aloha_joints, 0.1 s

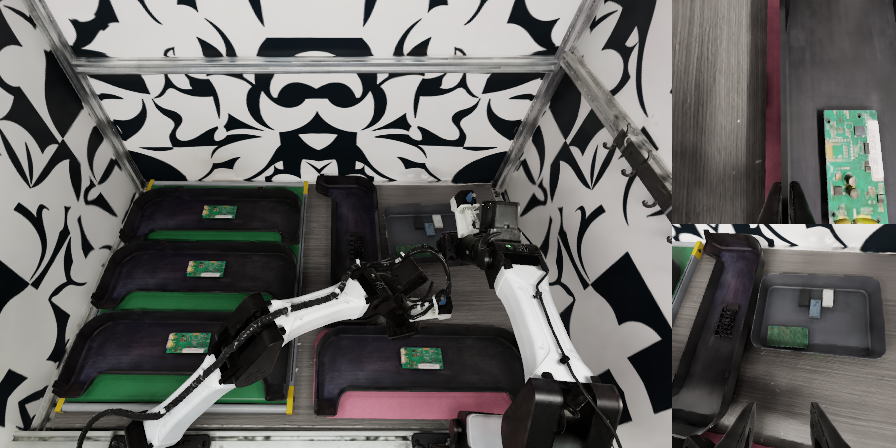R joints -5 78 66 -38 -14 -7, 375 -300 216, 65 17 -74, 15 -98 -9, 37. L joints -59 144 124 -41 17 25, 248 -236 49, -5 -53 -85, -100 1 5, 4. Camera -104 -43 911, 61 -1 -79, -1 -100 1
[-1.023, 2.516, 2.169, -0.718, 0.298, 0.443, 0.04, -0.089, 1.361, 1.160, -0.666, -0.236, -0.123, 0.41]

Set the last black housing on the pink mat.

[-1.021, 2.524, 2.277, -0.816, 0.324, 0.440, 0.00, -0.089, 1.361, 1.160, -0.666, -0.236, -0.123, 0.40]
